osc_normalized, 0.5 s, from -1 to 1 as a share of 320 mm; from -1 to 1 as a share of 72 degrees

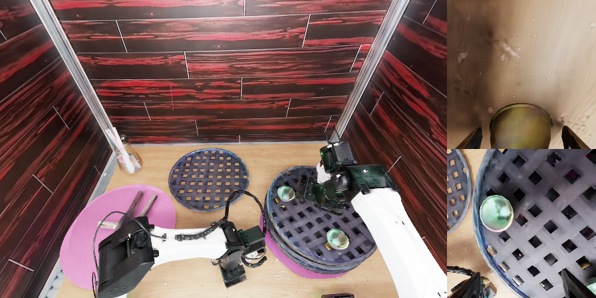R 269 -265 228, 37 11 -92, -29 -93 -23, 77. L 135 -23 18, 0 -1 -100, -93 -36 0, 76. Camera -75 -27 796, 70 3 -71, 2 -100 -3

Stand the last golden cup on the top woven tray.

[0.185, 0.197, 0.011, 0.317, 0.167, 0.112, -0.62, 0.000, 0.002, 0.000, 0.004, 0.001, 0.001, -0.23]
